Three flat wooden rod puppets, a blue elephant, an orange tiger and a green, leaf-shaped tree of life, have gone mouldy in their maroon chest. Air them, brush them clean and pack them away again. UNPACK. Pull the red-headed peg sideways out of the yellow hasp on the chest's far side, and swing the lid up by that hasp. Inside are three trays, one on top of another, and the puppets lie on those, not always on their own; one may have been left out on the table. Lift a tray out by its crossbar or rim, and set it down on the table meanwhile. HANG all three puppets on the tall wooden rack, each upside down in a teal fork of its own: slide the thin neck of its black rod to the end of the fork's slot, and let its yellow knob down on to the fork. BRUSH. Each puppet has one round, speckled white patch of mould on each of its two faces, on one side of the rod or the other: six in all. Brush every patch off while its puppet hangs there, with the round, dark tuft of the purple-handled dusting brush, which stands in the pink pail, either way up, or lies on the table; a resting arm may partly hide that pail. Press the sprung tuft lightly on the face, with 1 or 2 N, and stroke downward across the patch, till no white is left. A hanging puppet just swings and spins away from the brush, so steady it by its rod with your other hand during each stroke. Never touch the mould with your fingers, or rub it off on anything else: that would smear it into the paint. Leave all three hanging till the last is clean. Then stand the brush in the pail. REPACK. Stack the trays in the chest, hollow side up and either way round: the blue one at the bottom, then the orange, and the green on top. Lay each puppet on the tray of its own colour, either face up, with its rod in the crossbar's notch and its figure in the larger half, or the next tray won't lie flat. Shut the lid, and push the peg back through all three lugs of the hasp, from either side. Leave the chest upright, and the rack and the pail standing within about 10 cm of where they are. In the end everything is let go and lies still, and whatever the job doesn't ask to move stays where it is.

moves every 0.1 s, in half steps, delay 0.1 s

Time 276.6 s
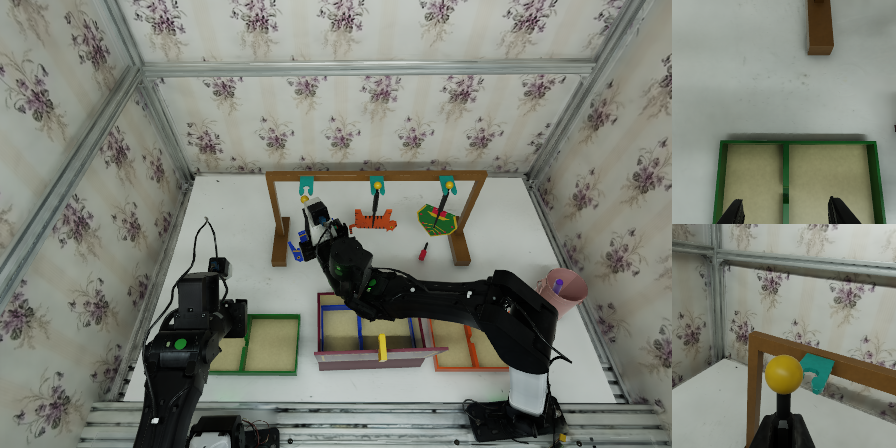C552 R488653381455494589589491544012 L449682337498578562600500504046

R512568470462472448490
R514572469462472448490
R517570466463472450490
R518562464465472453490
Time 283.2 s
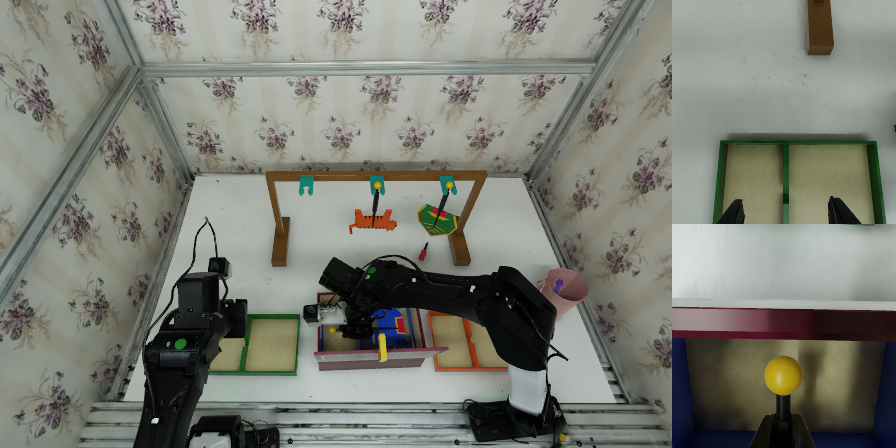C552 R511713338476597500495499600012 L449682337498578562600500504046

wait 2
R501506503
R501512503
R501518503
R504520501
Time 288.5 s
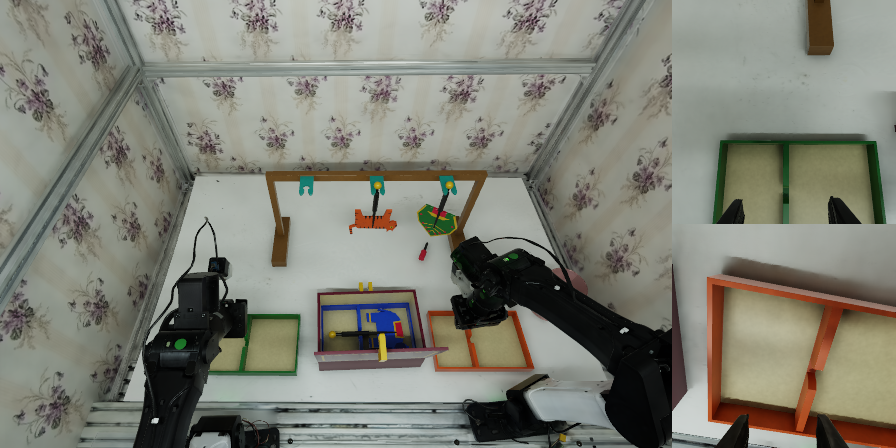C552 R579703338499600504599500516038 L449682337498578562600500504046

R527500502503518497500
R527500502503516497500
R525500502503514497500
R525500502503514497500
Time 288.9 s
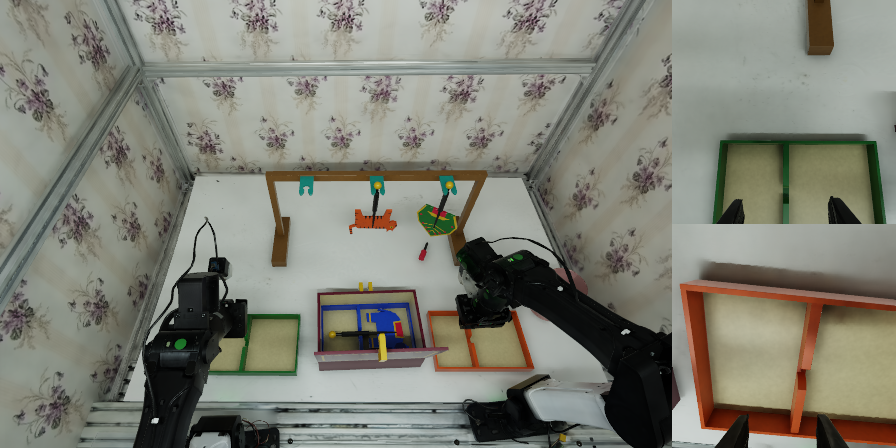C552 R582704338500600504600499508038 L449682337498578562600500504046

R525500502503514497500
R520498502505512497500
R515496500505508497500
R510494501505504497500
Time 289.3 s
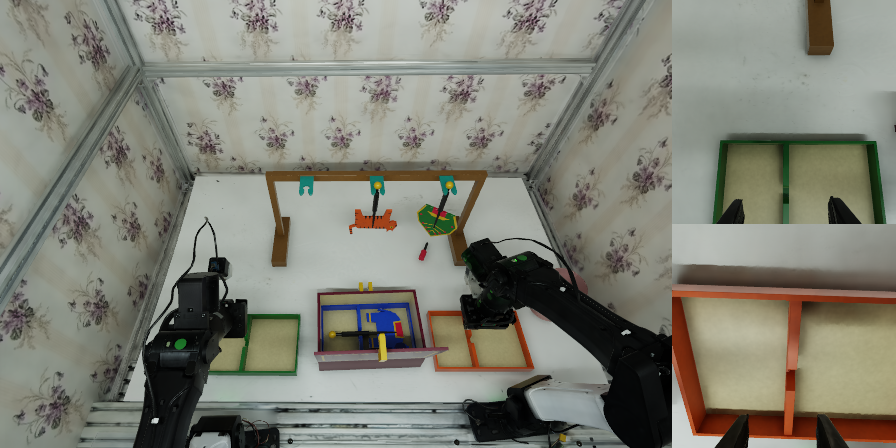C552 R584705338501600503600499503038 L449682337498578562600500504046

R508494502
R508494502
R508494502
R506494502
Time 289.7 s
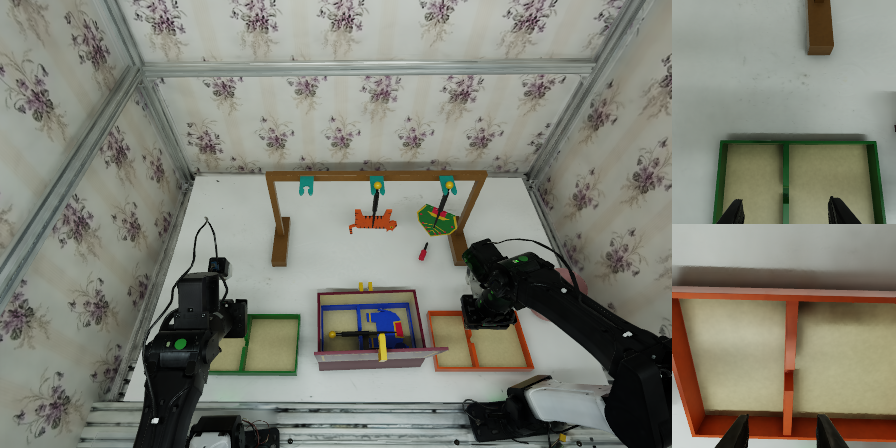C552 R585705338502600504600498502038 L449682337498578562600500504046

R504496501
R503500499
hold
hold
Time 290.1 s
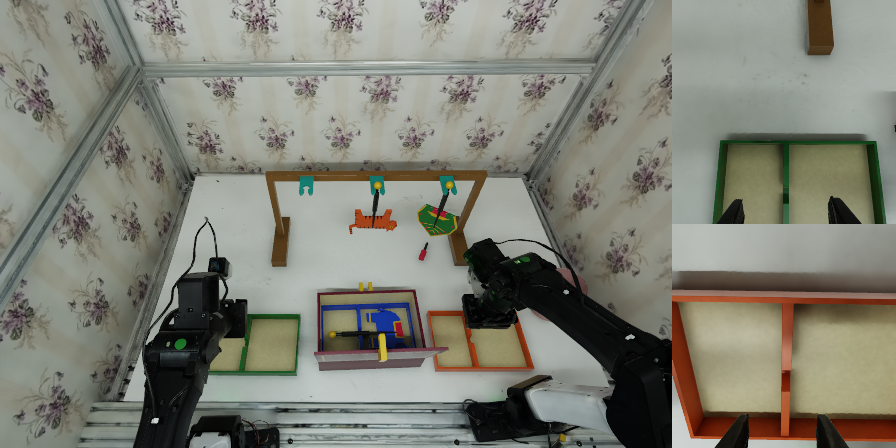C552 R585704338502600506600498501038 L449682337498578562600500504046

R503524511
R504544520
R504556527501500498500
R498554527
R495544523506496500500
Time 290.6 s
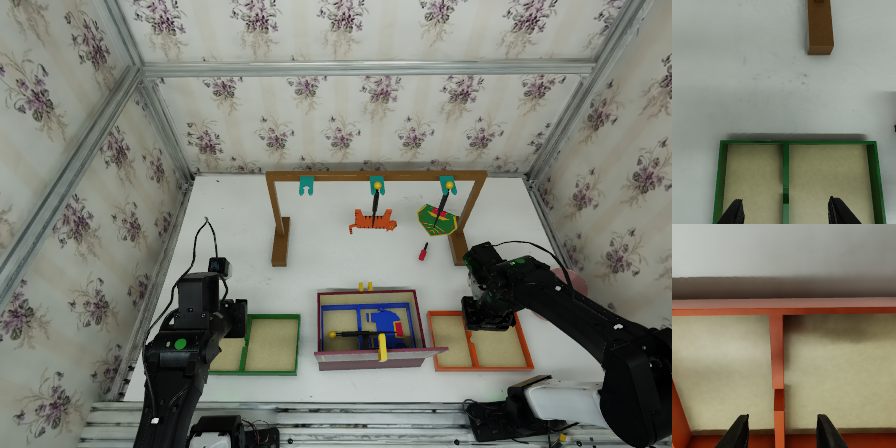C552 R587710339504600504600496499038 L449682337498578562600500504046

R495536522506496500500
R497526516506496502500
R496522513
R496520511
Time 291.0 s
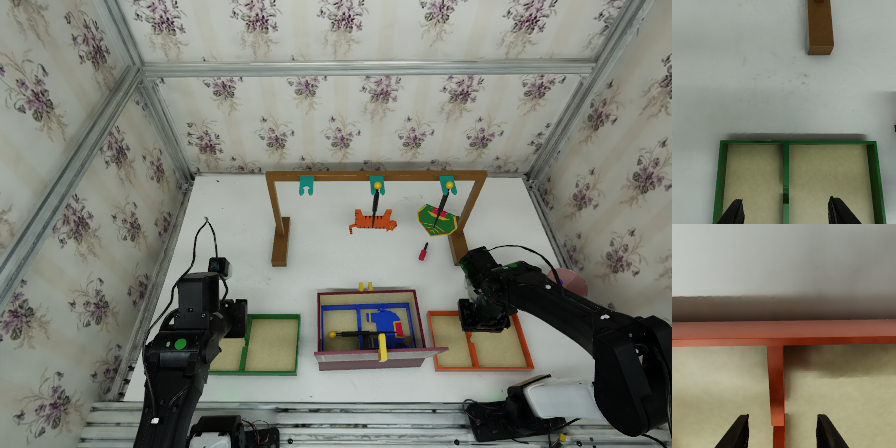C552 R587715341504600506600496498038 L449682337498578562600500504046

R496522507
R496524507
R496524505
R496520505
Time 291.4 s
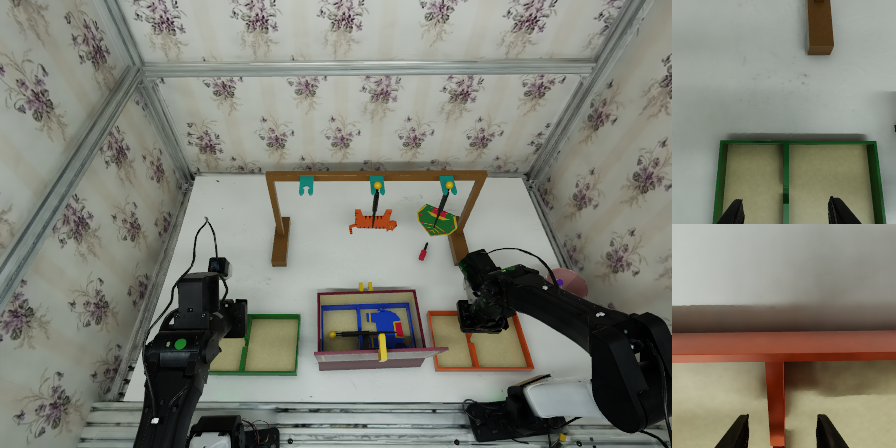C552 R587718341504600507600497498038 L449682337498578562600500504046

R496514505
R497508503
R497506503
R497506501
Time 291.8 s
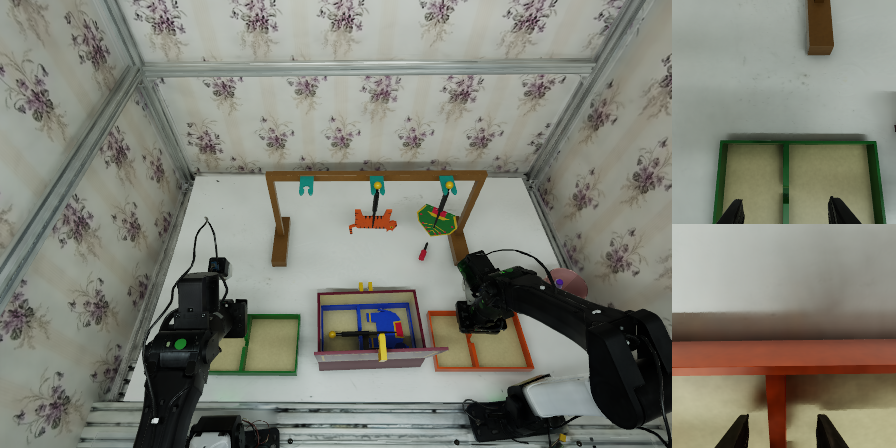C552 R586720342503600507600497498038 L449682337498578562600500504046

R498506499
R498506499
hold
hold
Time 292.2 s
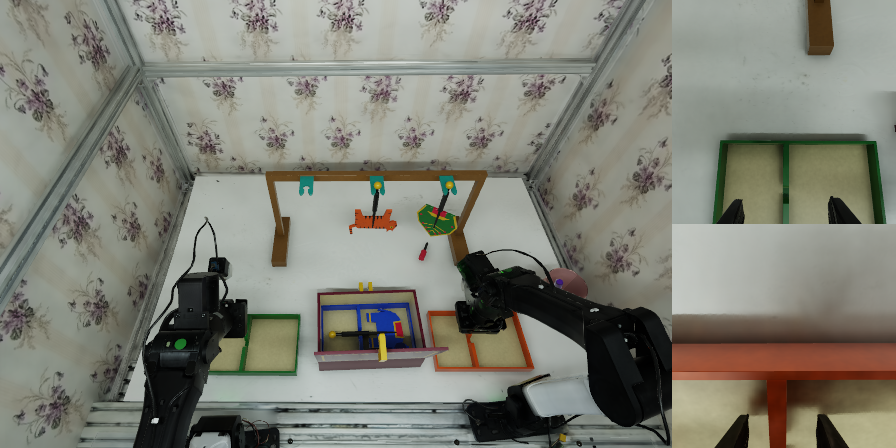C552 R586720342503600507600497500038 L449682337498578562600500504046

hold
hold
hold
R498500499498500499462
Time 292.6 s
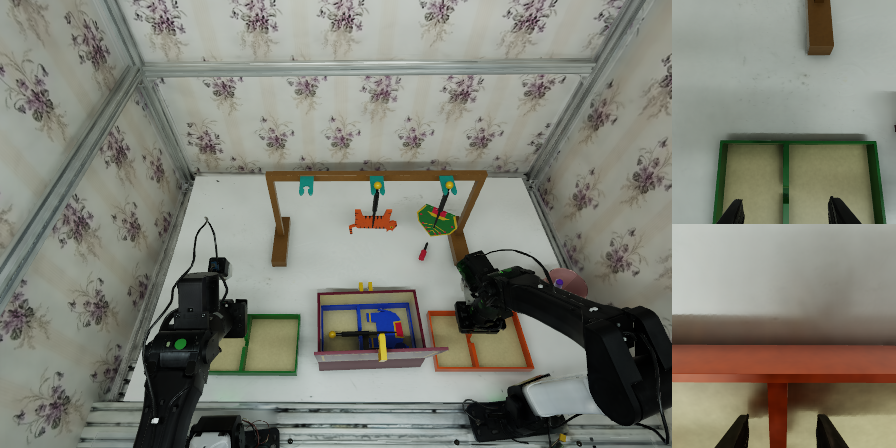C552 R586720342503600507600497500038 L449682337498578562600500504046

R498500499498500499462
R500498500500500500484
R503500499501500498494
R503500499501500498494
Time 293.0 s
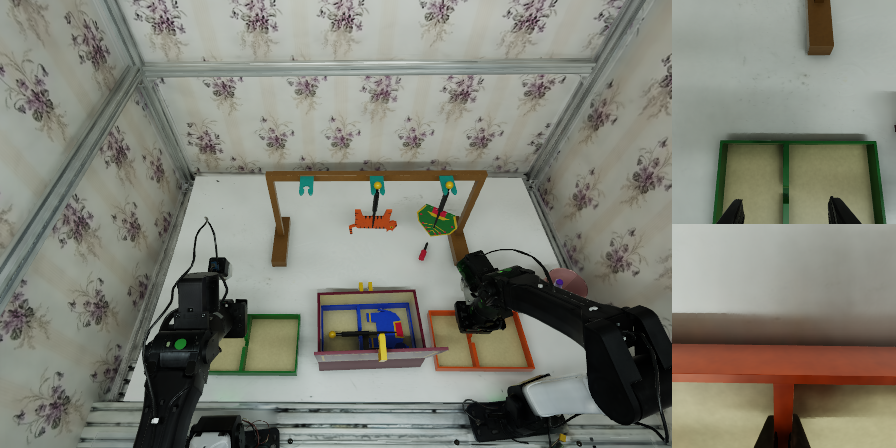C552 R586720342503600507600497500008 L449682337498578562600500504046

R503500499501500498494
R503478499
R503454499
R496418511499500502494
R488388524
R466370533499498508494
R454370525495496509494
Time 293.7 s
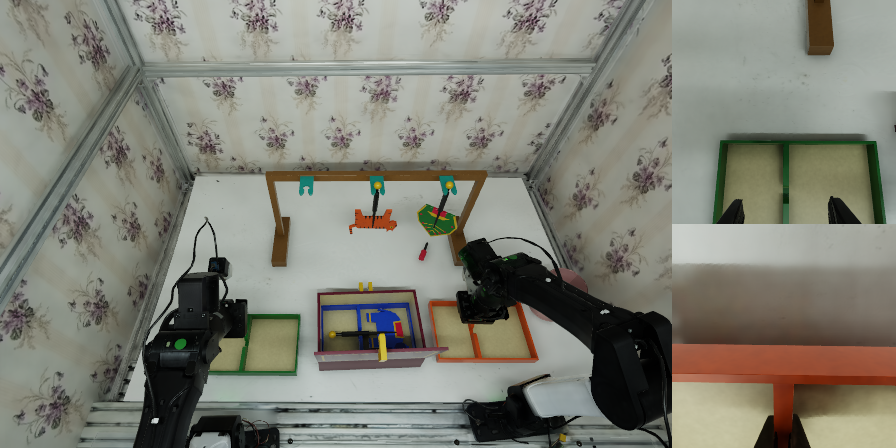C552 R585709346503600508600497500008 L449682337498578562600500504046

R437398511491496508494
R427432498488498505494
R421454489484500503494
R447468489489504503494
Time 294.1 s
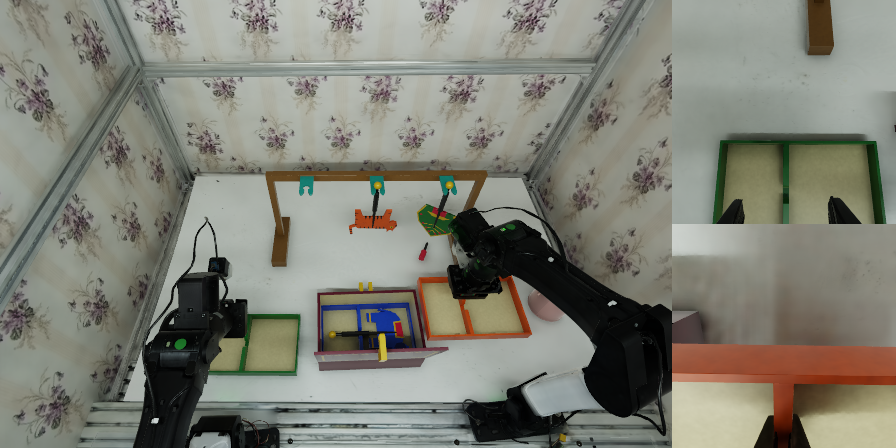C552 R575694351500600508600500505008 L449682337498578562600500504046

R441472494493506502494
R434478491496508501494
R414478493
R434482497499506502494
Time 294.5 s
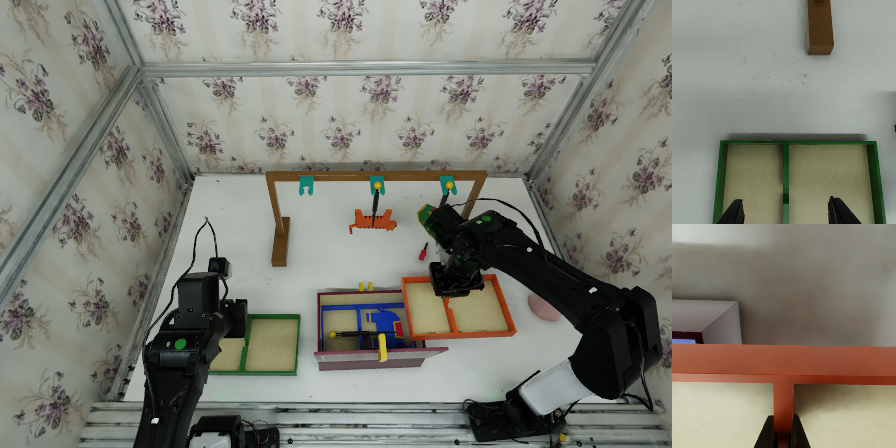C552 R564692350500600504600500506008 L449682337498578562600500504046

R436484496500508500494
R430484494500508500494
R413486495501506498494
R434486496
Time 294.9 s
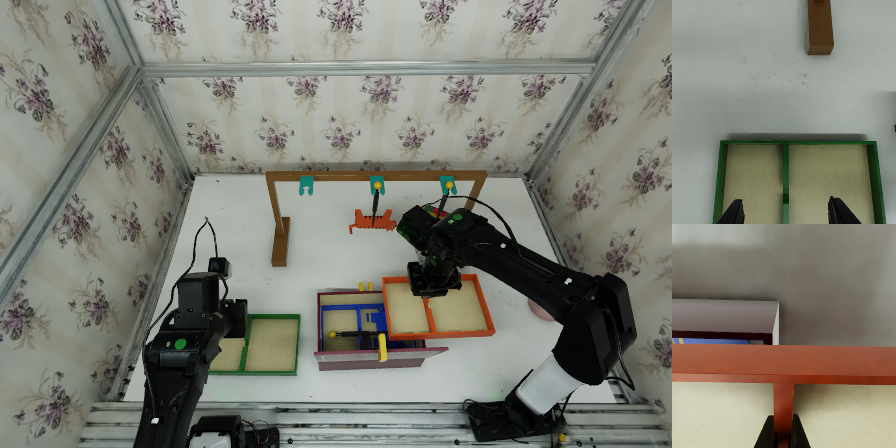C552 R553691350501600504600499506008 L449682337498578562600500504046

R438486497503506499494
R436486496503508499494
R419486497504506499494
R435488494
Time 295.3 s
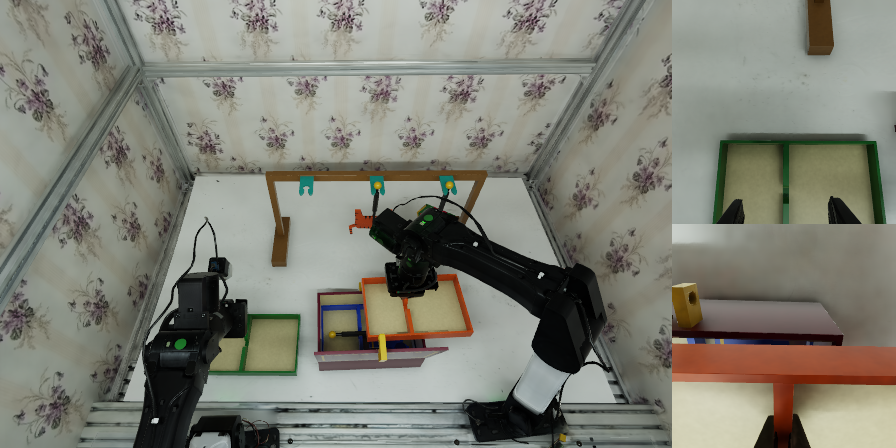C552 R541691349501600504600498506008 L449682337498578562600500504046

R438490490
R442488490503506499494
R436490490503506499494
R442492485
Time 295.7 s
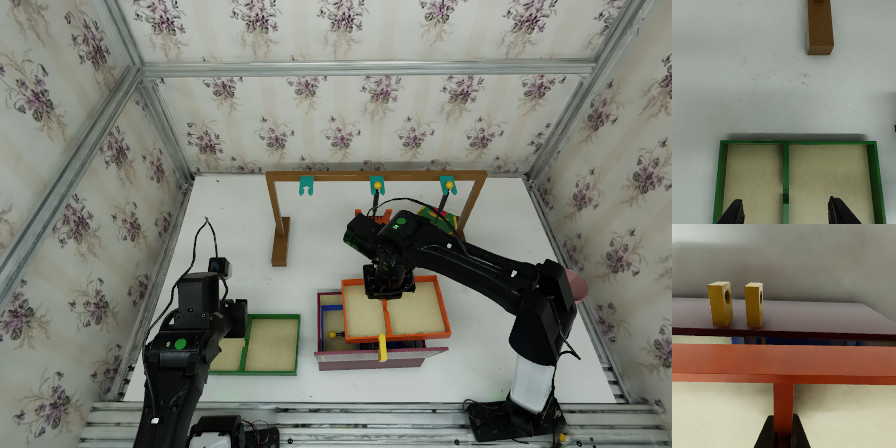C552 R530691348501600505600498507008 L449682337498578562600500504046

R462492488
R475494492501506498494
R479496493503506499494
R477500493
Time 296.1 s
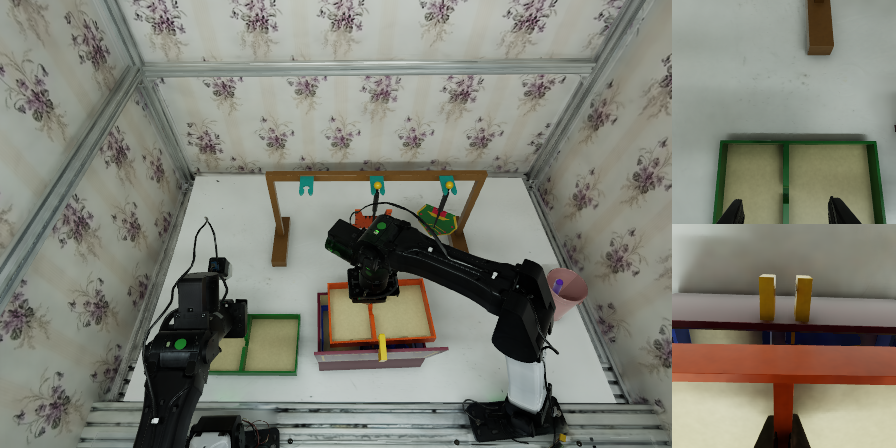C552 R523692346502600505600498506008 L449682337498578562600500504046

R477500493
R478498497
R477496499
R477496499
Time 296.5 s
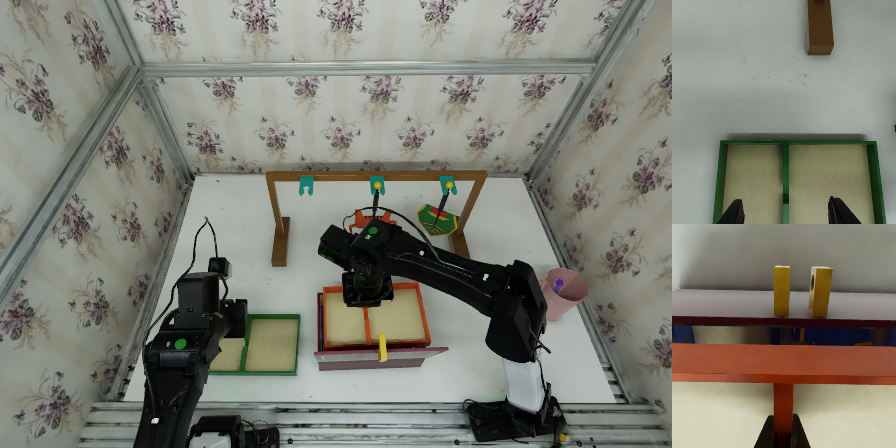C552 R521694345503600505600497506008 L449682337498578562600500504046

R478496497
R482496498
R485492501
R488490505
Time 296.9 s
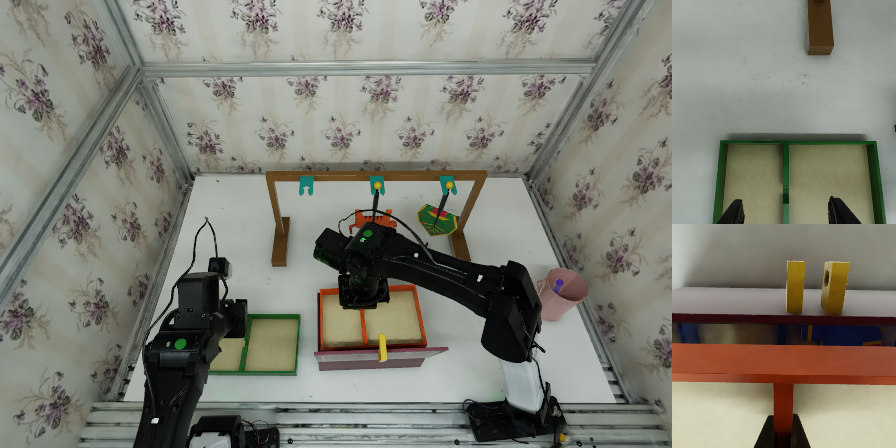C552 R519695344503600504600496505008 L449682337498578562600500504046

R488490505
R490490505
R491490503
R493492502
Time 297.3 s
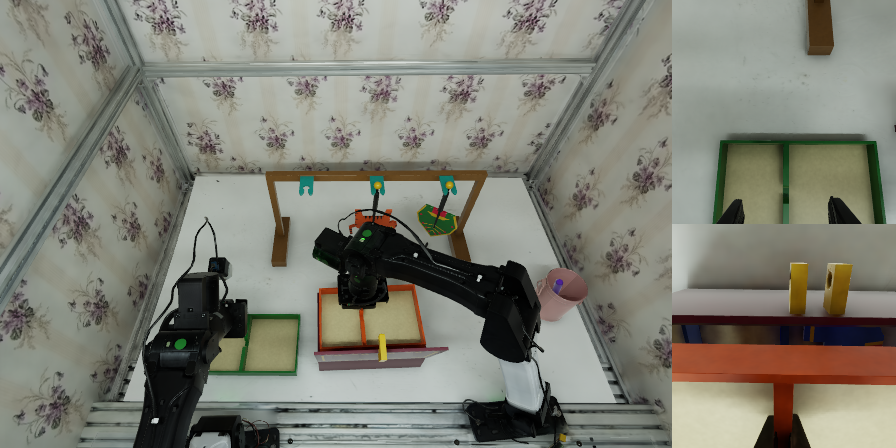C552 R518694344503600505600497505008 L449682337498578562600500504046

R496496501
hold
hold
hold
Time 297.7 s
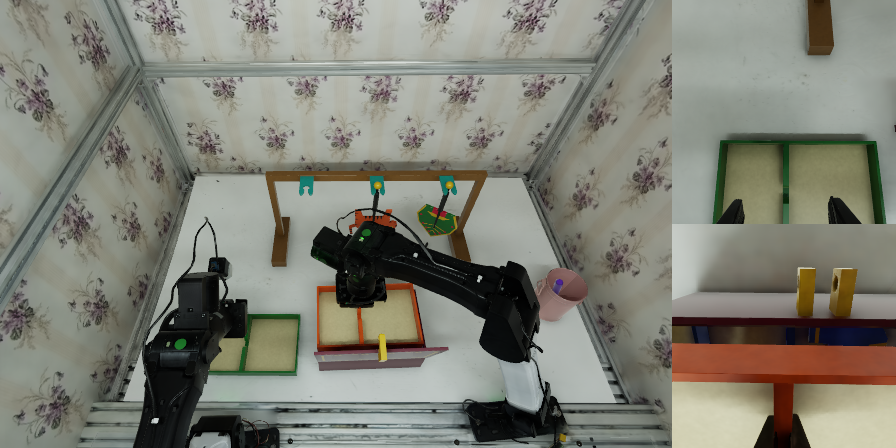C552 R517693344502600506600498504008 L449682337498578562600500504046

hold
R509504499
R513506500
R517508499
R515512500
R510512501
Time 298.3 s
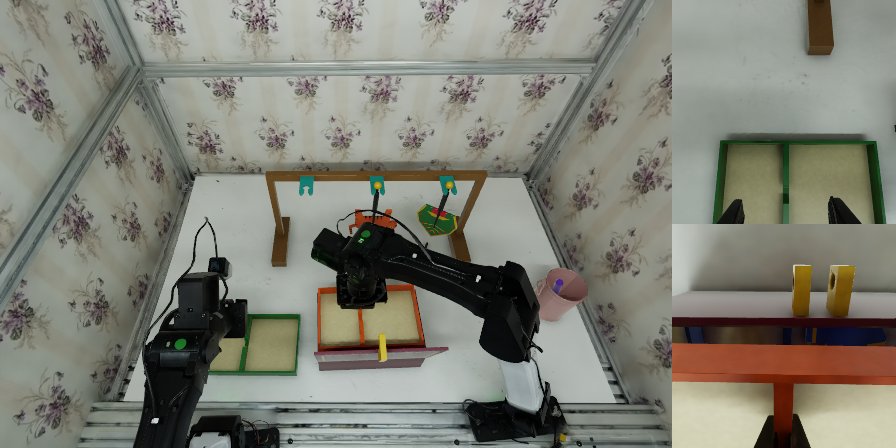C552 R518695344503600506600496504008 L449682337498578562600500504046

R504504501503498505493
R504498501503498505493
R504492501504498506493
R504488501503498505493
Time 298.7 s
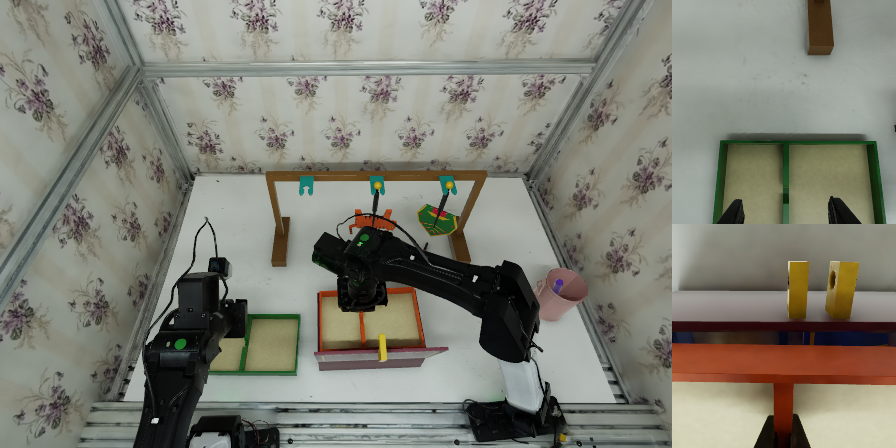C552 R518697344504600505600496504008 L449682337498578562600500504046

R506488502503498505493
R506486502503498505493
R504486501
R502488501
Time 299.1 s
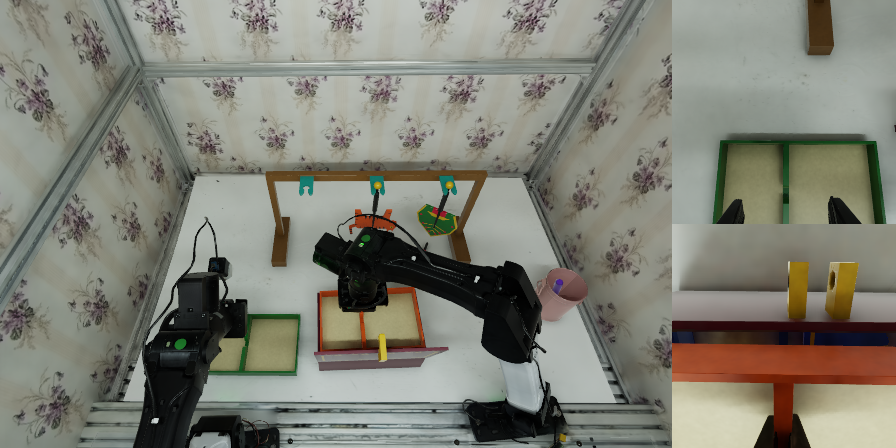C552 R519697344503600506600497505008 L449682337498578562600500504046

R501496503
hold
R502504501
hold
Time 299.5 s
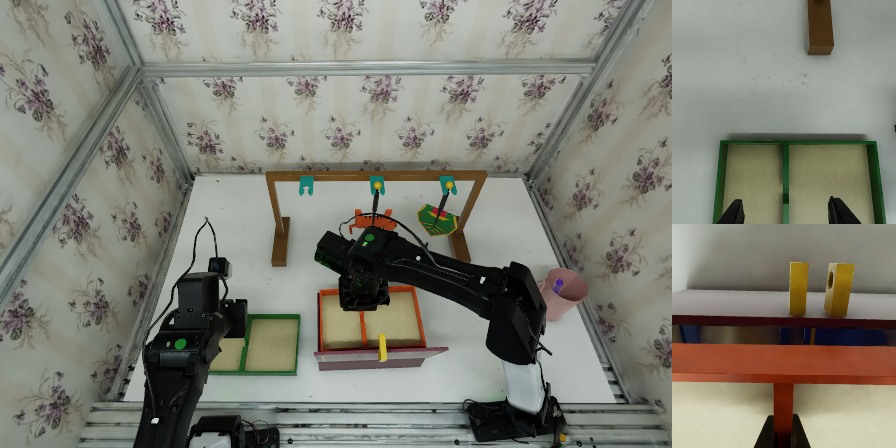C552 R519696344502600507600498506008 L449682337498578562600500504046

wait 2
R501506503
R502512507
R503518505
R499522504
R497524501
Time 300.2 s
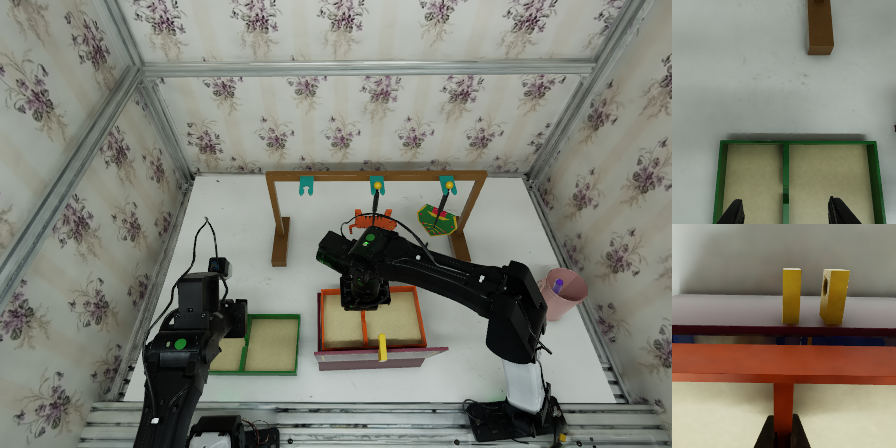C552 R520697345502600507600498505008 L449682337498578562600500504046

R496526501
R496532501
R498546499
R499556497
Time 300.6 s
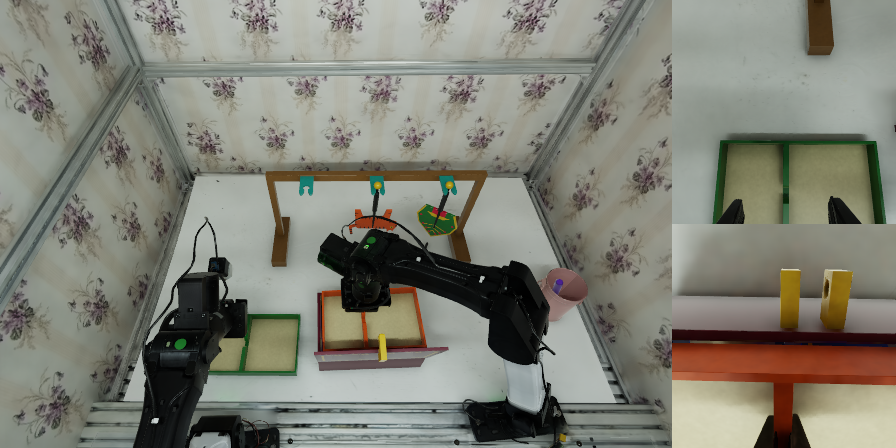C552 R520699345501600507600499505008 L449682337498578562600500504046

R499564497
R499564497497500495493
R501554498496502494492
R501552498496502494492
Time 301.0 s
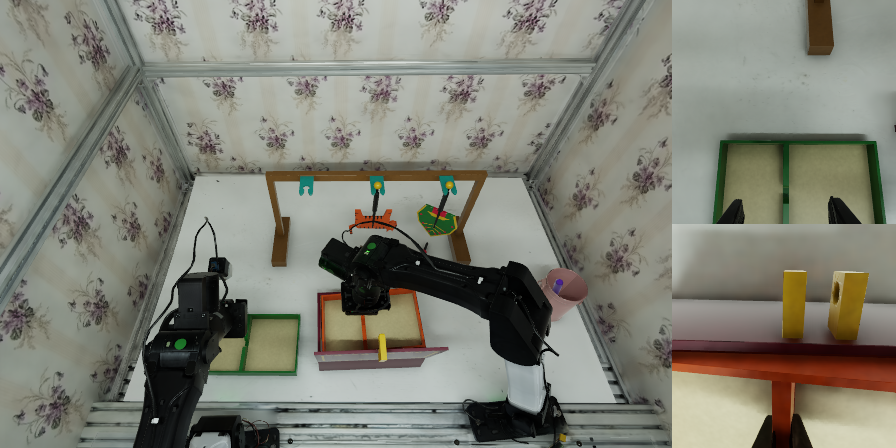C552 R520703345500600508600500505010 L449682337498578562600500504046

R501552498496502494492
R501556498496502494492
R503560499496502494491
R501558496494500494491
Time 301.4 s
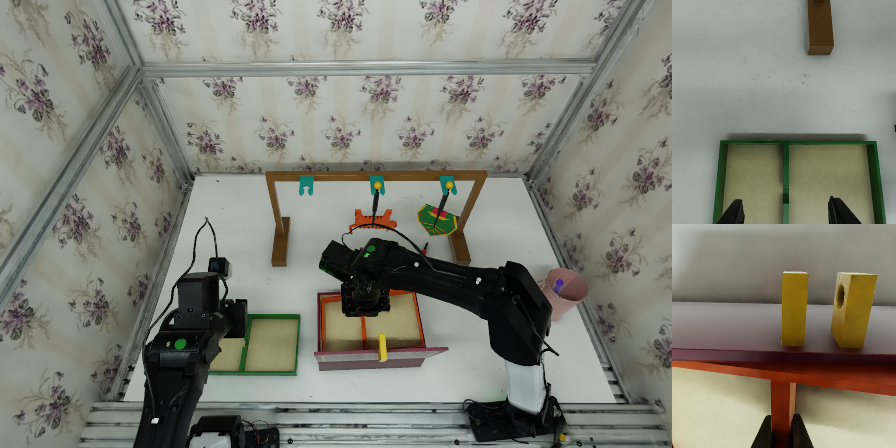C552 R520704345499600509600500505010 L449682337498578562600500504046

R501552496494500494491
R501548496494500494491
R501546496494500494491
R501546496494500494491
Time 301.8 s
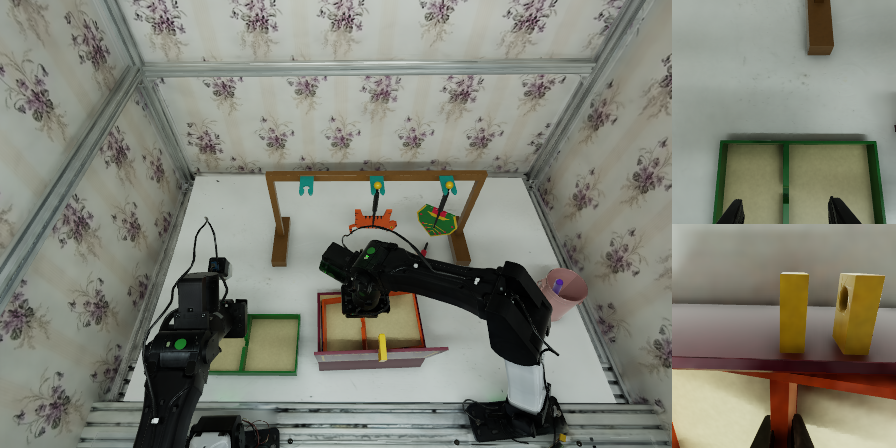C552 R520706345499600509600500505011 L449682337498578562600500504046

R501546496494500494491
R501546496494500494491
R501546496494500494491
R501546496494500494490
R501526496494500494490
R501508496494500494490
R501490496494500494490
R498474499496500494490
R498462499496500494491
R501460498496500494491
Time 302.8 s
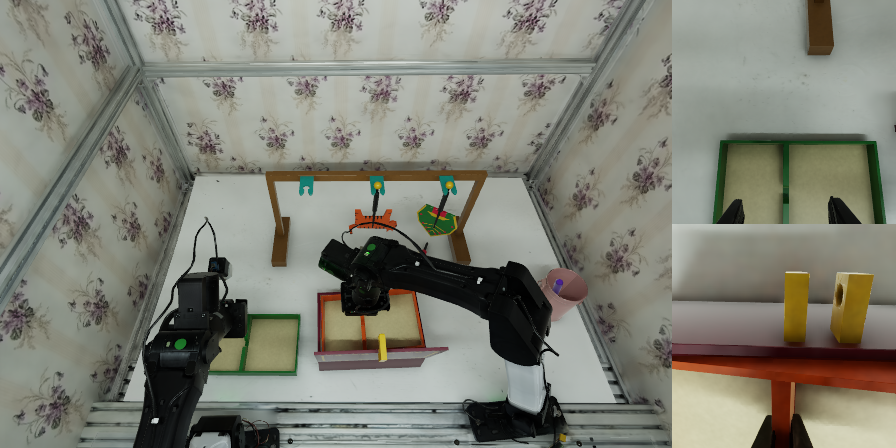C552 R519702345499600509600500505009 L449682337498578562600500504046

R503458499496500494494
R504456499496500492494
R505472497496500492494
R508492496494500492494
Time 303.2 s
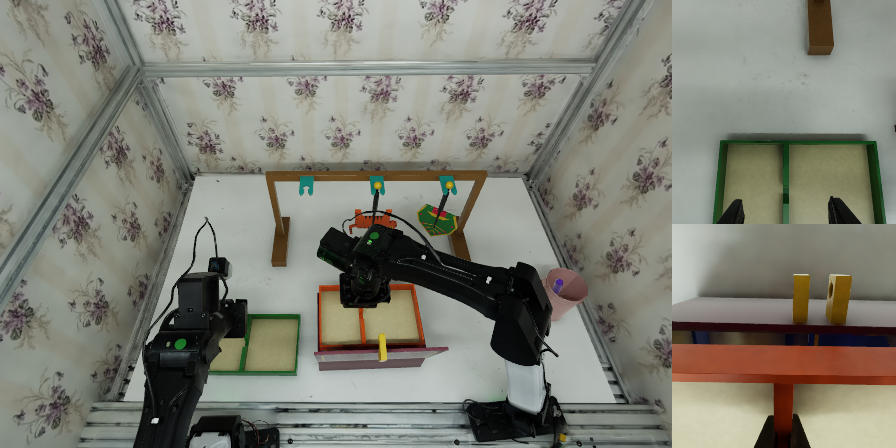C552 R518693345498600509600502505008 L449682337498578562600500504046

R508510494495500490494
R506514496494500492494
R501512498496500494494
R500512500497500495494
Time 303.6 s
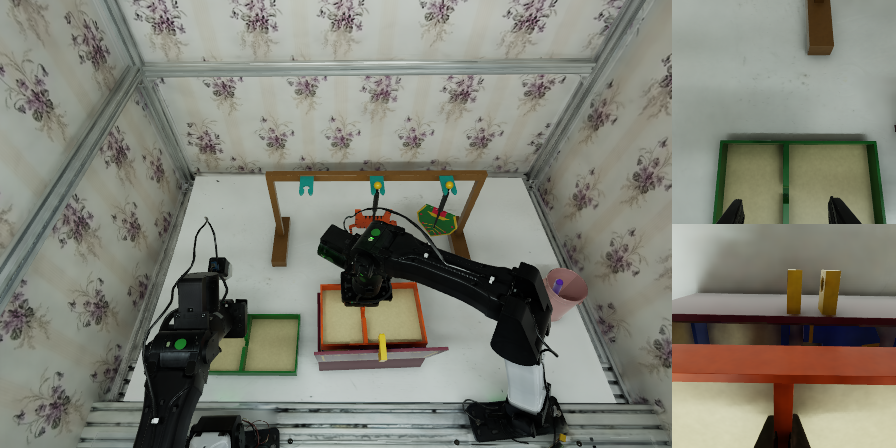C552 R519692345499600508600500505008 L449682337498578562600500504046

R497510501
R497506501
hold
hold
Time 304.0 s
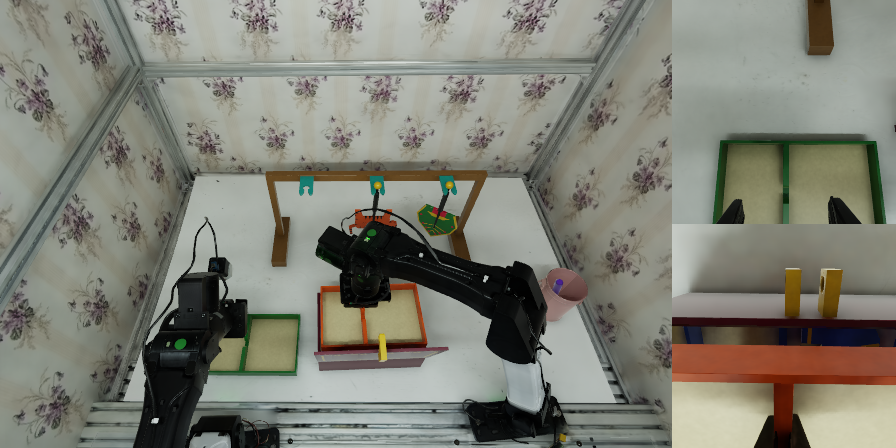C552 R519693345501600507600498505008 L449682337498578562600500504046

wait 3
R500508500
R500514500
R500522500
R500528500
R500532500
R500532500
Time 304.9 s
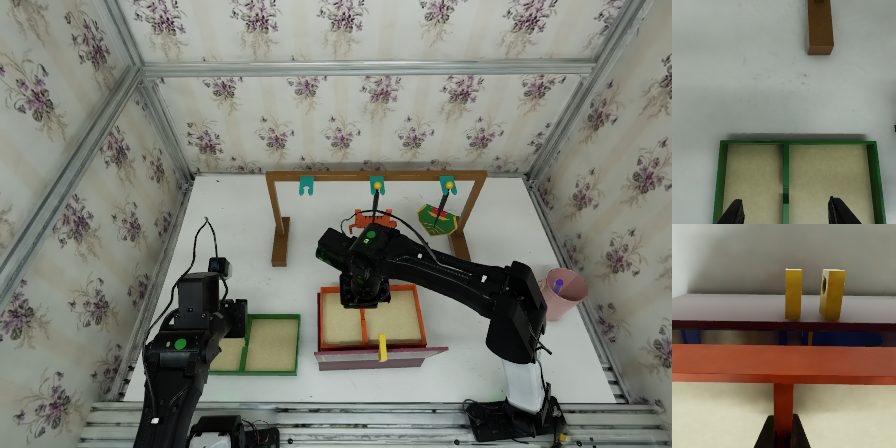C552 R519695345501600507600498505008 L449682337498578562600500504046

R500534500
R500534500
R497540501
R497546501
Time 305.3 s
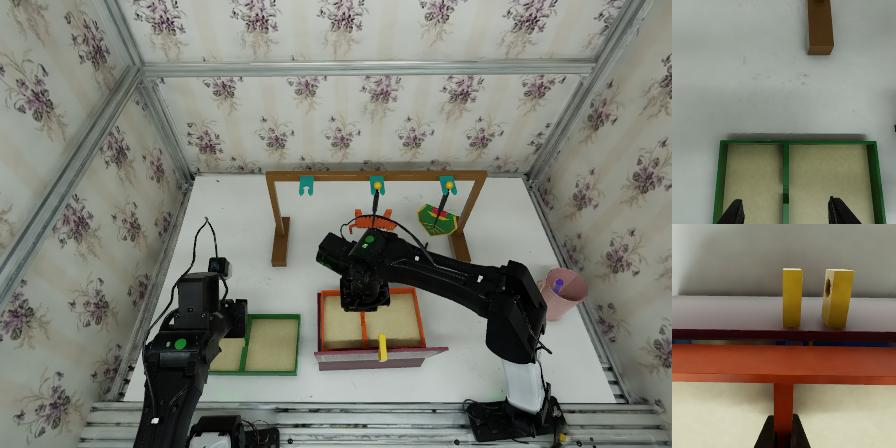C552 R519699345502600507600498505008 L449682337498578562600500504046

R500538500
R500538500
R500536500
R500538500
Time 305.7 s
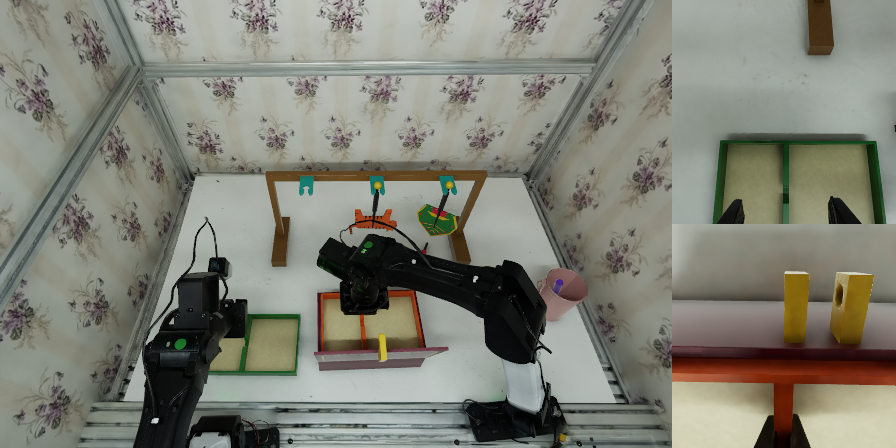C552 R519703345501600507600498505008 L449682337498578562600500504046

R500532500
R500530500
R501528498
R501530498
